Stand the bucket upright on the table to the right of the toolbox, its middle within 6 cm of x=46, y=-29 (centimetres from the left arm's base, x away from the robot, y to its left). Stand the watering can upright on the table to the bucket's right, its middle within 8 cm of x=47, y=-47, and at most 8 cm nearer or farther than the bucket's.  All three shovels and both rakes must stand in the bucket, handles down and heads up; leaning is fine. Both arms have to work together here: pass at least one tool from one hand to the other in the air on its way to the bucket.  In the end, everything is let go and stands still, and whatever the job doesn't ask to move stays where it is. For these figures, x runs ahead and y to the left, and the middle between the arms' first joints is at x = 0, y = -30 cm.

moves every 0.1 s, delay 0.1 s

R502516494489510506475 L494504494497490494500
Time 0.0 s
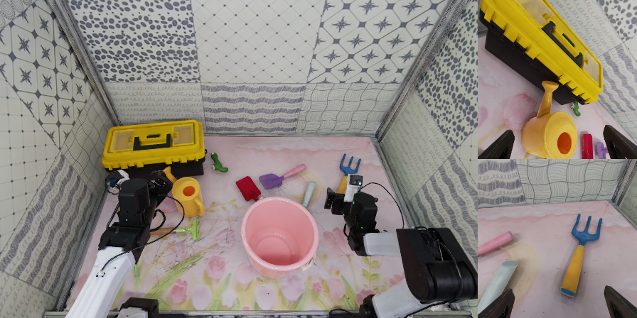C551 R588703381507538592600500493093 L433671364489546588565437542094

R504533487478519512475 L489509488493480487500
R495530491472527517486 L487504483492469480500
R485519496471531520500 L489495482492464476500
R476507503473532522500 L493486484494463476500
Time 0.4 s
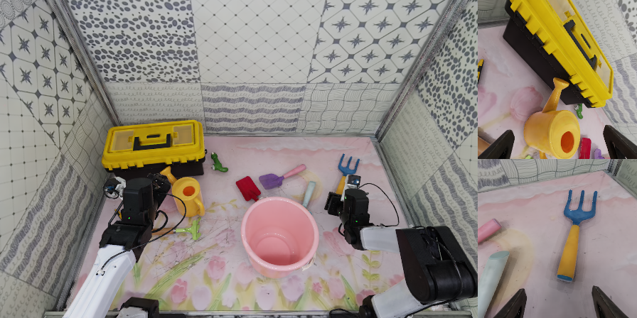C551 R585708381515557581596509475069 L432672361480555581546432558094

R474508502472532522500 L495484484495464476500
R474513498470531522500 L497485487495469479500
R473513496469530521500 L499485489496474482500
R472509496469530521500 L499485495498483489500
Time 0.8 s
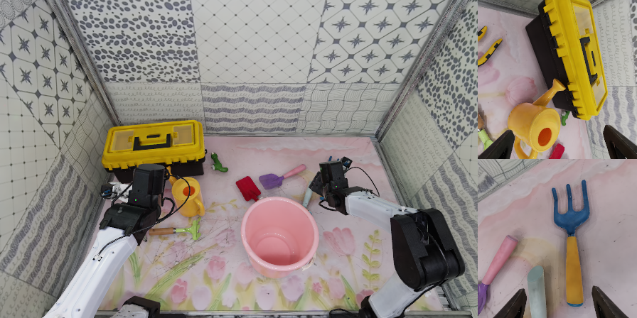C551 R573705389518576562583523449069 L434665360472563572512427568094

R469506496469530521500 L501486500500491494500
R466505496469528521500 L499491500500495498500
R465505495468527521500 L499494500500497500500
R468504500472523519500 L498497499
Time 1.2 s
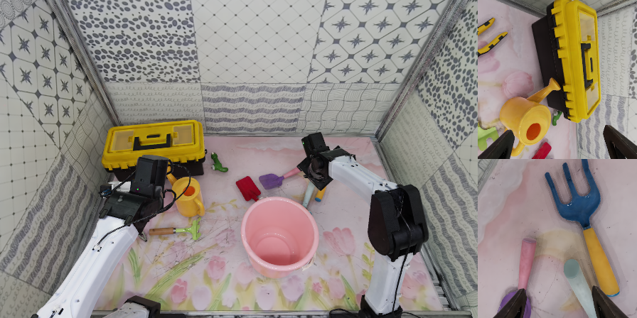C551 R562702399512590541560526425069 L435662361471565571503427568094

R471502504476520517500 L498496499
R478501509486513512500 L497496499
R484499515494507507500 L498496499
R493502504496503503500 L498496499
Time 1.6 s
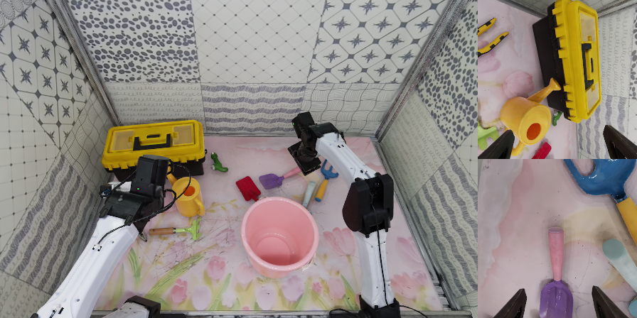C551 R553700408502595531545527415069 L434662361470565570503427568094

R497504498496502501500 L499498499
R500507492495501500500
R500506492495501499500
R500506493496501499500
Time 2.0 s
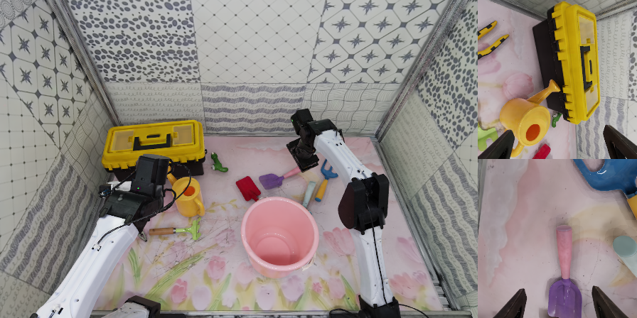C551 R553700409501595531543528414069 L434661360469564570503427568094

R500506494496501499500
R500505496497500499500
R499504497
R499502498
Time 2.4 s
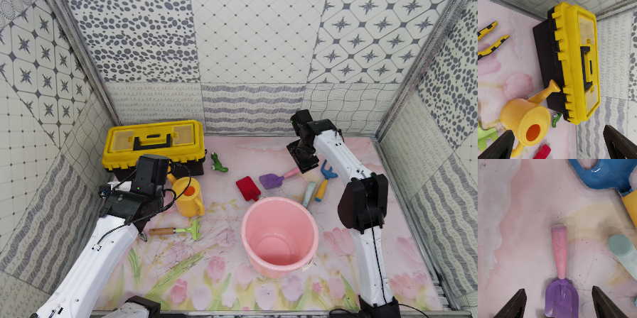C551 R553701408502596528543524413069 L434661360469564570503427568094

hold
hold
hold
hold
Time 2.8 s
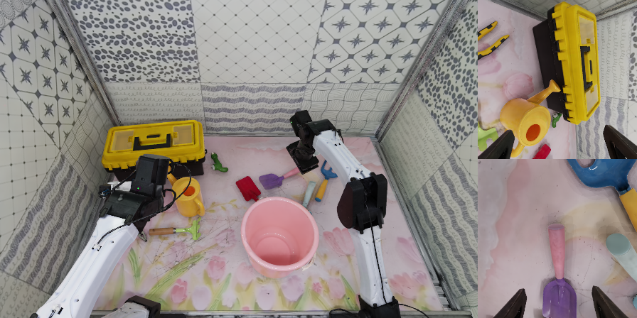C551 R553701407502596528543524413069 L434661360469564570503427568094

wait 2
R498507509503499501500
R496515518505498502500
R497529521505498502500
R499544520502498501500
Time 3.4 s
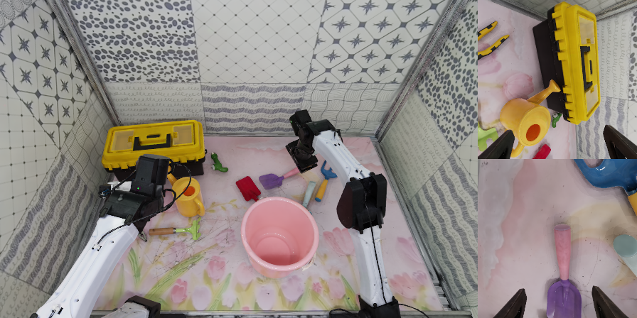C551 R552703411501595531543528414069 L434661360469564570503427568094

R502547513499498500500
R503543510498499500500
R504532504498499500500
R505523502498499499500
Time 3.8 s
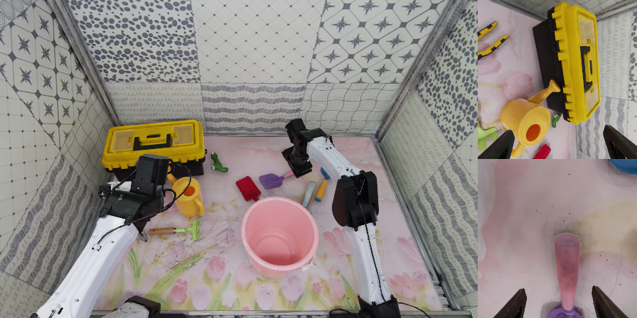C551 R551716413501596529544525414069 L434661360469564570503427568094

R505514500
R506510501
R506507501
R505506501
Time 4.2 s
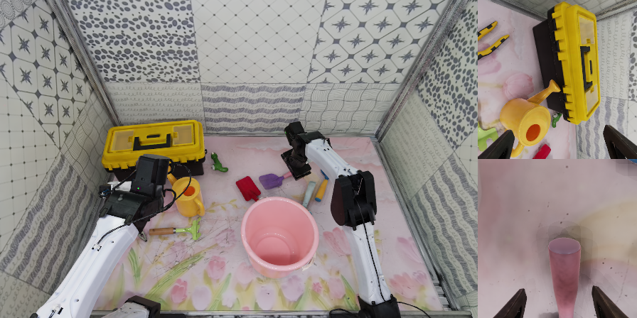C551 R551718413501596528544524414069 L434661360469564570503427568094

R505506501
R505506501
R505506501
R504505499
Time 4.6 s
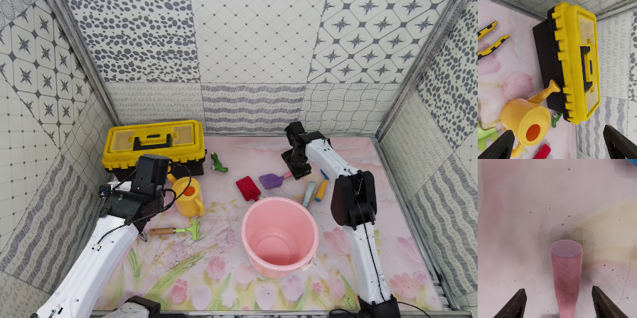C551 R552719413501596528545525414069 L434661360469564570503427568094

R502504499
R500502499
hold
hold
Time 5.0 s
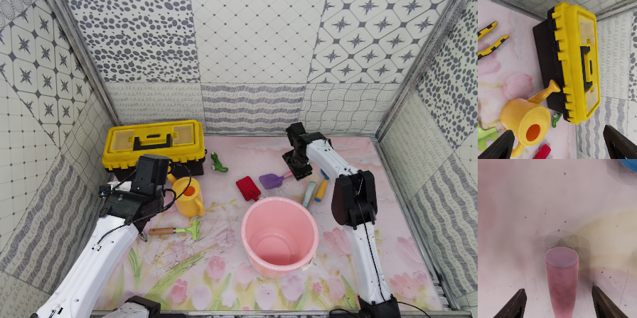C551 R552720413502596527545524414069 L434661360469564570503427568094

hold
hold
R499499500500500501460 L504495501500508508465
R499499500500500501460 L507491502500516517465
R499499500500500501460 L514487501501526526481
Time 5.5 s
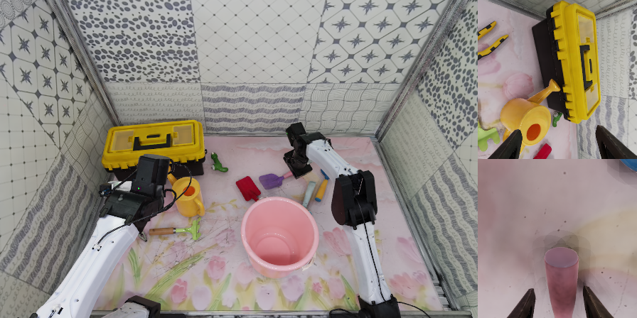C551 R552720413501596527545524414030 L436661361470563572510428568060

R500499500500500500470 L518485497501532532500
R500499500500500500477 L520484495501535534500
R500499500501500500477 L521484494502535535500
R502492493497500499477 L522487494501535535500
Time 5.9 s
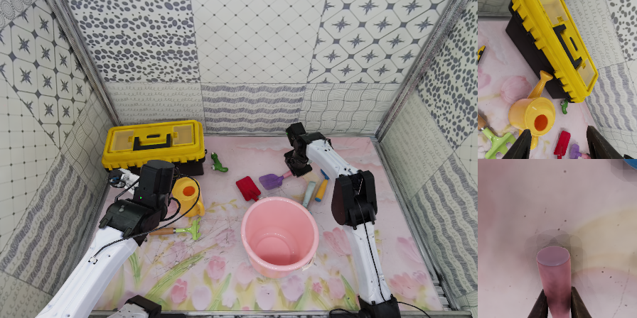C551 R552720413501596527545524414024 L443657359480555581551436557059

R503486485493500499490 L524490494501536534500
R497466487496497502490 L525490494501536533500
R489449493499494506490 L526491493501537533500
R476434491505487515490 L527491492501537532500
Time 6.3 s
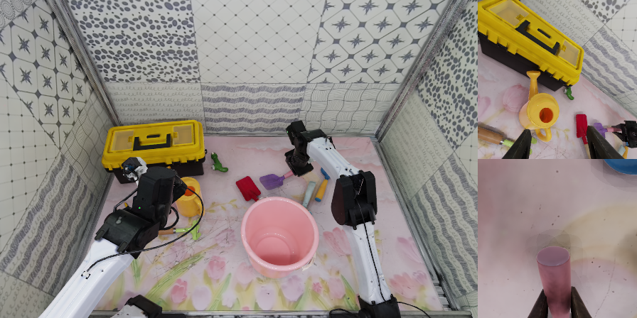C551 R552715411500597523546521414024 L450654357493551586584457533059

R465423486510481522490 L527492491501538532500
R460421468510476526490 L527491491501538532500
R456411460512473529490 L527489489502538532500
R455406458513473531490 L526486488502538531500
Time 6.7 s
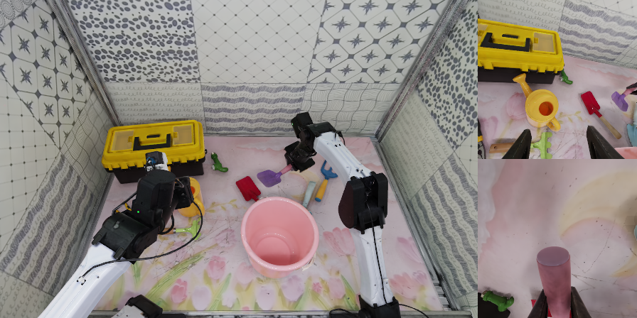C551 R543698403476594524555533423023 L457653354508552585599485500059

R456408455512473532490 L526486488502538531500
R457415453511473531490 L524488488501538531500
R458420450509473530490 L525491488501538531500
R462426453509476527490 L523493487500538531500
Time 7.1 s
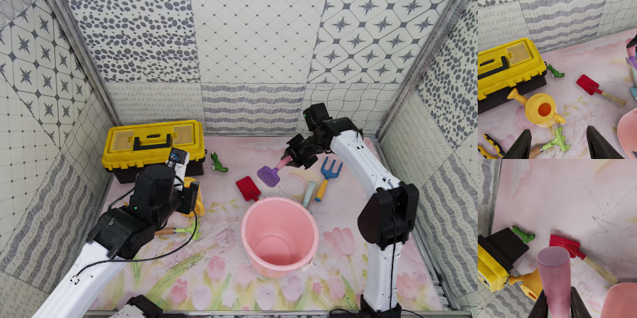C551 R533675391446581523558556441023 L464648352522556580593513466059

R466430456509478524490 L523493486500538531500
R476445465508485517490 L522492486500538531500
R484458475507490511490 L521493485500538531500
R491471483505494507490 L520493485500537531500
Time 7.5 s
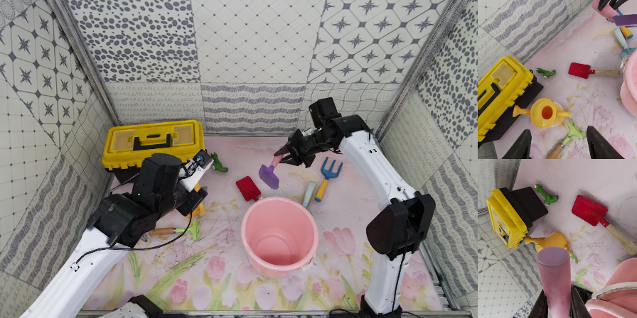C551 R526662383430569519555568453023 L471645349531564570567537436059

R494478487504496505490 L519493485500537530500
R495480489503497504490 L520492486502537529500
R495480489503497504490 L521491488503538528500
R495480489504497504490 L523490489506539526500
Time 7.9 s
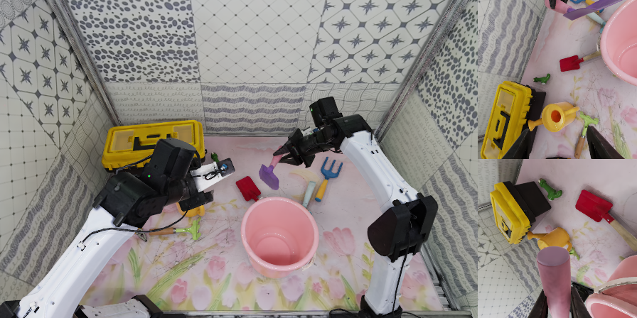C551 R526661383430569518555569453023 L478640347535572560528553420059

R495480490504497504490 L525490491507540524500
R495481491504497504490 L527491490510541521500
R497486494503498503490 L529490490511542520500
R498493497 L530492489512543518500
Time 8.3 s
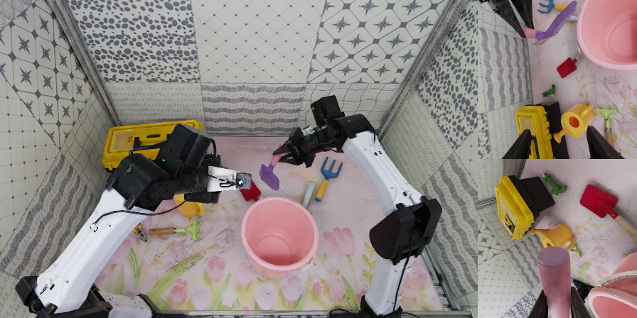C551 R525656380427566518554572456023 L487636346540575553485562423059

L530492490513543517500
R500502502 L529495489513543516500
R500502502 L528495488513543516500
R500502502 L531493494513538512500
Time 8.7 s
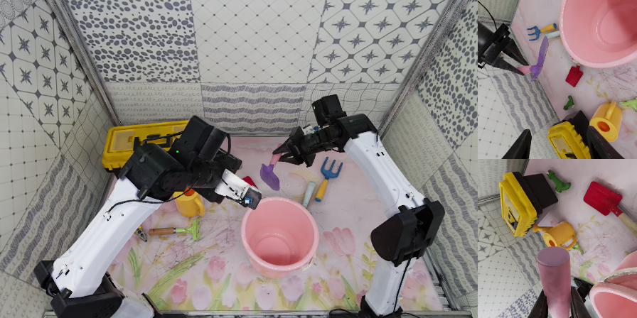C551 R525656380427565518554572457023 L496633345547576545447565446059

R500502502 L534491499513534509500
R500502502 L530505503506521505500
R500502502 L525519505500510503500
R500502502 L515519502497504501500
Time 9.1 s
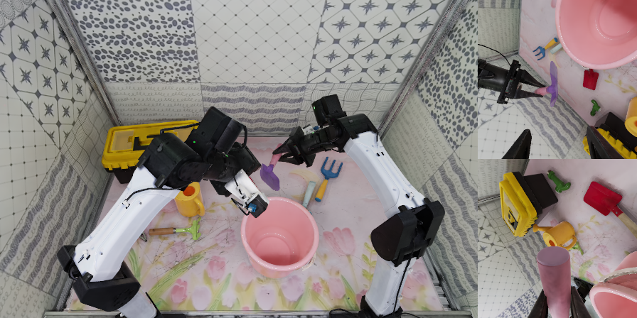C551 R525656380427565518554572457023 L505633347551576540431564466059

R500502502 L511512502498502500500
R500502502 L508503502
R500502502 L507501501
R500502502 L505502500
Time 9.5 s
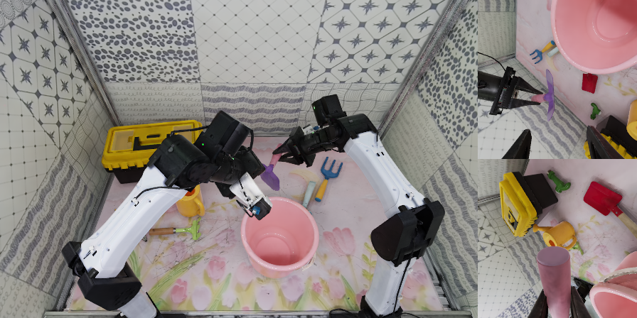C551 R525656380427565518554572457023 L506636347551577539430563466059

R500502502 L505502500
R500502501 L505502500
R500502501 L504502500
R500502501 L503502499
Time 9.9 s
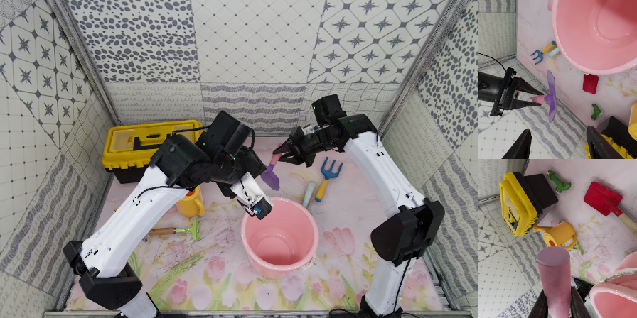C551 R525656380427565518554573457023 L507636347551577539430563466059

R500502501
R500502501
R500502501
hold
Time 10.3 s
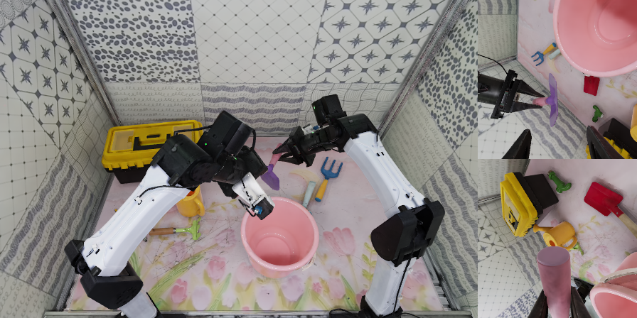C551 R525656380427565518554573457023 L508636347552577538430564467059

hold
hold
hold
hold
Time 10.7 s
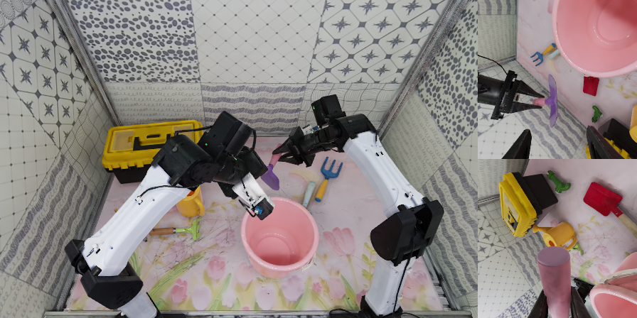C551 R525656380427566518554572457023 L508637347552577538430563466059

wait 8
L505499505501499498500
L512500509502499497500
L519506513503499496500
L524513517503499497500
L524522518
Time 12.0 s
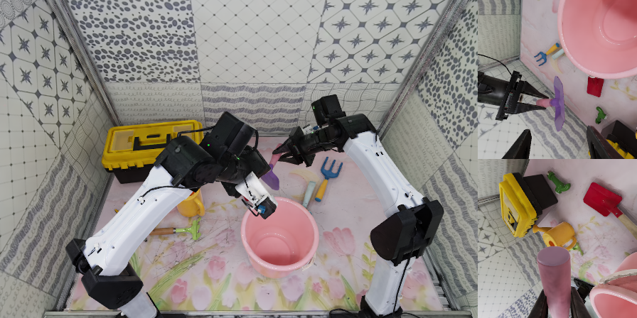C551 R525656380427565518554572457023 L512638349554575539432566468059

L523525519501499499500
L517525515499499501500
L512523511498499503500
L507515507
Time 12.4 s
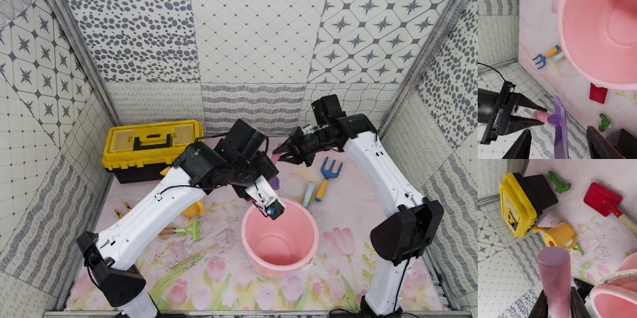C551 R525656380427565518554572457023 L516645352553576538431565467059

L504510505
L503506505500499501460
L502506505500499501460
L502506504499499501460
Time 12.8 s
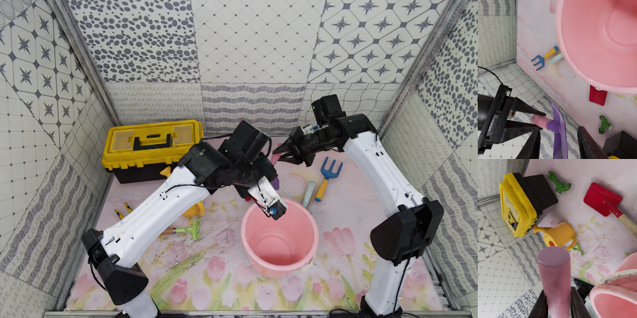C551 R525656380427565518554572457023 L517646352553576538431564467020

L502506504499499501480
L502504504500499501494
L503501505
R499498499 L502500504
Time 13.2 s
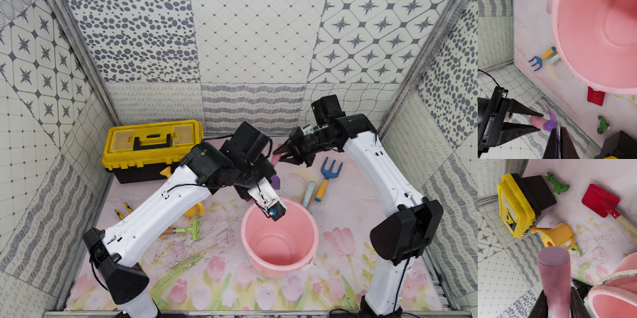C551 R525657380428566518555572457023 L517648352552577537429563467005

R499497499 L502500504
R499497499500500502540 L502500504
R499497499500500502540 L502499504
R499497499500500501537 L502499503
